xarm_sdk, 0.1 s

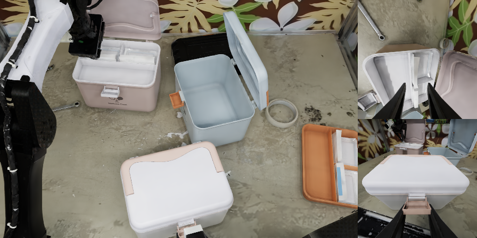R 53 -12 122, 92 20 -32, 22 -98 1, 42. L 515 210 174, 35 -4 -93, 93 -12 36, 42. Camera -98 16 789, 54 -2 -84, -3 -100 0
right.set_servo_cartesian([53.1, -11.8, 121.9, 178.3, -71.2, 14.1])
right.set_gripper_position(375)
left.set_servo_cartesian([515.0, 210.1, 173.8, 159.1, -0.2, 82.6])
left.set_gripper_position(375)

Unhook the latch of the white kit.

right.set_servo_cartesian([53.1, -15.2, 118.8, 176.9, -71.6, 15.7])
right.set_gripper_position(280)
left.set_servo_cartesian([514.9, 210.2, 173.8, 159.1, -0.2, 82.5])
left.set_gripper_position(374)
